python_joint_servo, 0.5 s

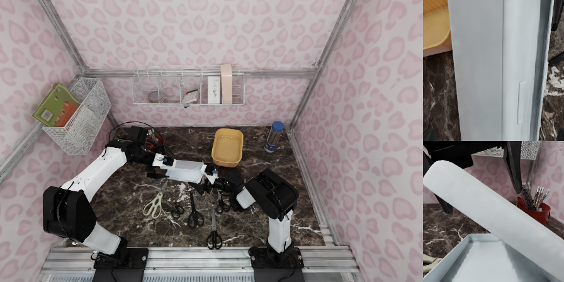R joints 36 110 32 80 -32 -4, 301 20 156, 37 93 1, 93 -37 9, 86. L joints -11 91 75 -53 36 91, 326 133 190, 15 -64 -75, -91 21 -37, 88. Camera -113 -59 885, 64 1 -77, 0 -100 -1
right.servo_j([0.620, 1.915, 0.553, 1.389, -0.563, -0.070])
right.gripper.move(0.086)
left.servo_j([-0.196, 1.586, 1.311, -0.917, 0.631, 1.594])
left.gripper.move(0.088)

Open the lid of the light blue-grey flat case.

right.servo_j([0.620, 1.914, 0.558, 1.391, -0.566, -0.072])
right.gripper.move(0.072)
left.servo_j([-0.205, 1.579, 1.262, -0.846, 0.630, 1.571])
left.gripper.move(0.089)
